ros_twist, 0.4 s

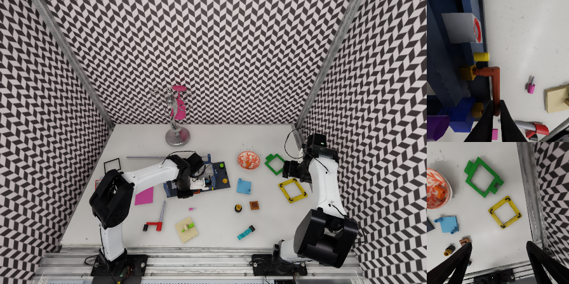R 288 -400 166, 25 -8 -97, -26 -96 1, 90. L 275 68 39, 2 1 -100, -99 -17 -2, 10. Camera -107 -60 880, 63 0 -77, 0 -100 -1

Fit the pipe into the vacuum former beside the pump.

right_twist: {linear: {x: 0.000, y: 0.000, z: 0.000}, angular: {x: 0.00, y: 0.00, z: 0.00}}
right_gripper: {position: 0.090}
left_twist: {linear: {x: 0.011, y: 0.001, z: -0.001}, angular: {x: 0.00, y: 0.00, z: 0.00}}
left_gripper: {position: 0.000}
